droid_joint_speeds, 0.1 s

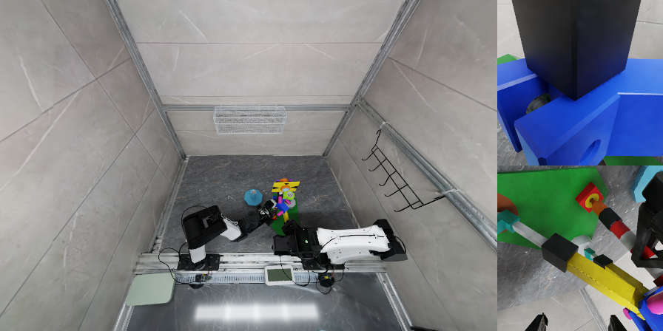R joints 88 70 55 -79 43 -38, 120 -141 180, 67 -9 -73, 61 63 48, 49. L joints -63 103 31 65 -10 -1, 229 -84 149, 60 -79 -12, -80 -60 0, 20. Camera -122 65 910, 65 -1 -76, -1 -100 0

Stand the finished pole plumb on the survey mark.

[0.00, 0.00, 0.00, 0.00, 0.00, 0.00, 0.48, -0.01, 0.00, 0.02, -0.01, -0.01, -0.01, 0.61]
